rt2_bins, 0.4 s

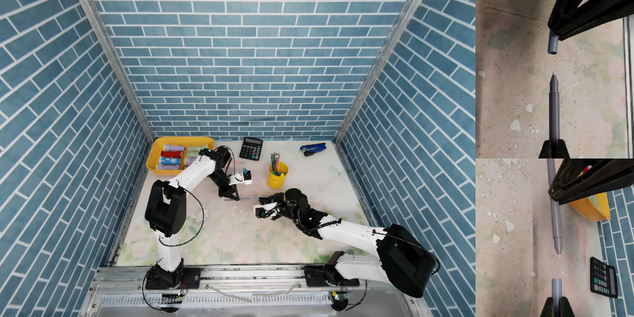R 267 -47 126, 58 68 -46, 64 -3 77, 6. L 276 59 133, -28 -54 -80, -94 -3 35, 6. Camera -126 64 883, 64 -1 -77, -2 -100 0

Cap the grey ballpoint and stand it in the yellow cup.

0 128 129 128 128 127 128 255 128 127 128 128 128 128 255
